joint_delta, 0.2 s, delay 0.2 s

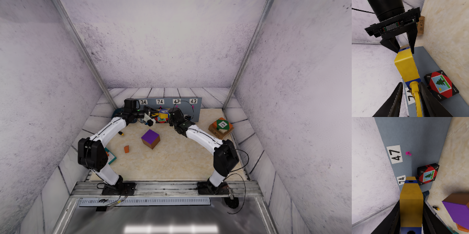R joints 40 94 78 -14 20 113, 422 -39 273, 86 24 -45, -48 7 -87, 30. L joints -14 97 82 -18 49 108, 416 70 294, 35 -87 -35, -25 27 -93, 30. Camera -142 -67 893, 66 0 -75, 0 -100 0

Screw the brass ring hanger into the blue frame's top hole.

R500502504501513500470 L500502504496491499501
